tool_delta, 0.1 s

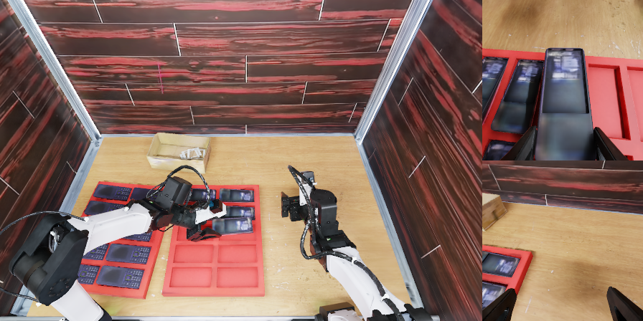R 167 721 456, -16 42 89, 99 0 17, 88. L -85 794 384, 75 66 7, 9 -1 -100, 53. Camera 879, -1 77 63, 100 1 0

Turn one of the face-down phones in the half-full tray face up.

R500500500500501496501 L556495447507534464459
